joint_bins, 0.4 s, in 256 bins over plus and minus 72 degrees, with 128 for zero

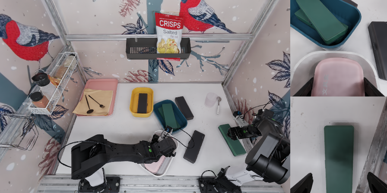R joints -39 86 55 -47 -13 -49, 254 -459 82, 30 5 -95, 19 -98 1, 92. L joints -71 93 48 -6 -27 -29, 201 -40 89, 61 -39 -69, -53 -85 0, 76. Camera -120 63 881, 64 2 -77, 1 -100 -1

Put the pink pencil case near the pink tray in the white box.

128 128 128 128 128 128 255 129 132 131 130 128 130 254
